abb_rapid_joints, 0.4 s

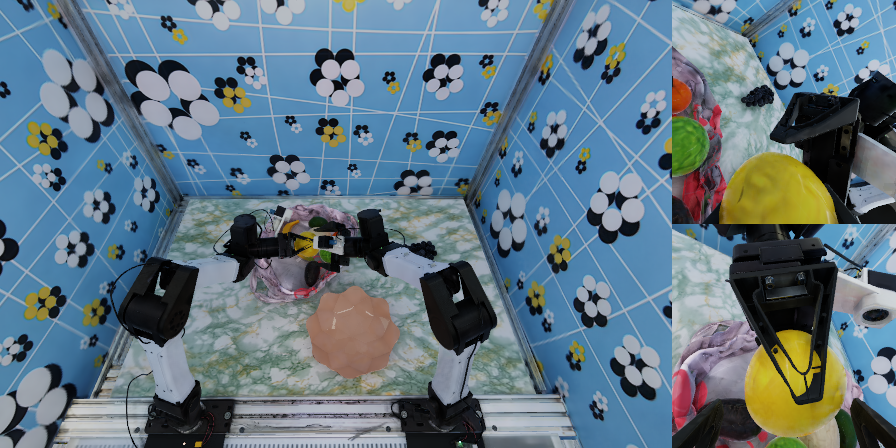R joints 24 107 66 11 -47 -54, 395 2 164, 25 91 -34, 87 -6 48, 92. L joints -17 110 59 35 59 -45, 402 28 169, 21 -97 -14, -47 -23 85, 56. Camera -116 -48 888, 64 0 -77, 0 -100 0
T_ROB_R: MoveAbsJ [24.0,106.6,66.1,10.7,-47.1,-53.9], vmax, fine, tool0;
T_ROB_R: g_MoveTo 91.7;
T_ROB_L: MoveAbsJ [-17.2,109.8,59.2,35.1,58.9,-45.2], vmax, fine, tool0;
T_ROB_L: g_MoveTo 56.2;

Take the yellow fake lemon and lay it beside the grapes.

T_ROB_R: MoveAbsJ [25.5,108.6,67.6,13.8,-45.6,-51.8], vmax, fine, tool0;
T_ROB_R: g_MoveTo 92.8;
T_ROB_L: MoveAbsJ [-19.6,110.4,59.3,38.2,56.6,-46.2], vmax, fine, tool0;
T_ROB_L: g_MoveTo 14.6;
